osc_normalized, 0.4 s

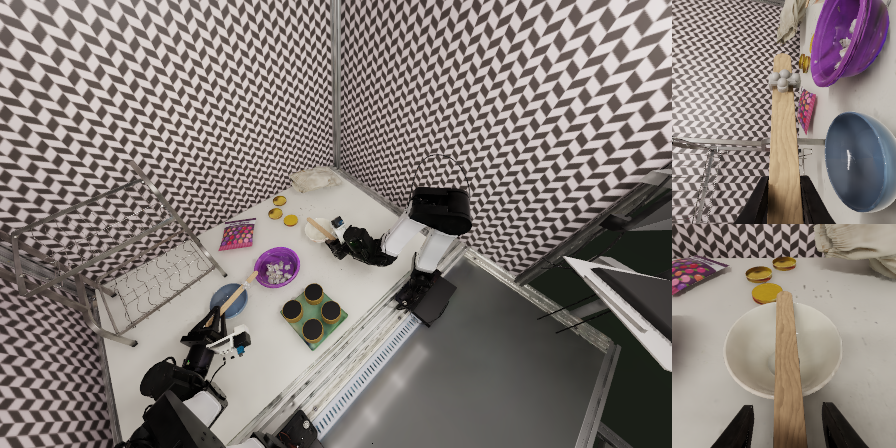R 336 -209 64, 90 -2 -44, -2 -100 -1, 51. L 342 226 137, 69 -72 -10, -19 -5 -98, 19. Camera -33 141 765, 45 -45 -77, -71 -71 0

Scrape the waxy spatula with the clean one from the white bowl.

[0.002, -0.004, -0.006, -0.004, 0.008, -0.002, -0.06, 0.000, 0.000, 0.000, 0.000, 0.000, 0.000, 1.00]
